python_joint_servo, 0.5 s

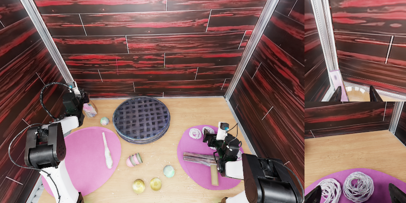R joints -11 89 17 57 -9 4, 377 -344 99, 96 -2 -26, -4 -99 -9, 94. L joints 12 115 74 38 -5 0, 578 439 230, 96 28 -4, 28 -96 0, 39. Camera -75 -27 796, 70 3 -71, 2 -100 -3
right.servo_j([-0.186, 1.558, 0.298, 0.993, -0.158, 0.065])
right.gripper.move(0.094)
left.servo_j([0.211, 2.002, 1.287, 0.670, -0.080, -0.007])
left.gripper.move(0.039)

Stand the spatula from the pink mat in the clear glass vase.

left.servo_j([0.191, 1.754, 1.108, 0.416, -0.090, -0.060])
left.gripper.move(0.045)
